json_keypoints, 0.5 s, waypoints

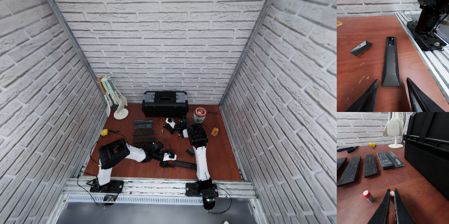R 460 -47 35, 26 94 -24, 96 -27 -1, 9. L 162 -125 26, -14 -85 -51, -99 15 1, 59. Camera -112 -102 932, 63 2 -77, 3 -100 -1
{"right": {"points": [428.7, -159.7, 63.9, 445.8, -43.4, 35.5, 473.8, -51.3, 35.2]}, "left": {"points": [178.3, -23.1, 87.8, 122.5, -118.6, 26.7, 200.9, -130.8, 25.6]}}

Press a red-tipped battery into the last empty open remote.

{"right": {"points": [414.2, -165.4, 108.4, 435.4, -50.2, 80.4, 454.6, -55.5, 80.3]}, "left": {"points": [180.8, -27.2, 70.0, 124.4, -122.1, 8.3, 203.3, -135.1, 8.0]}}
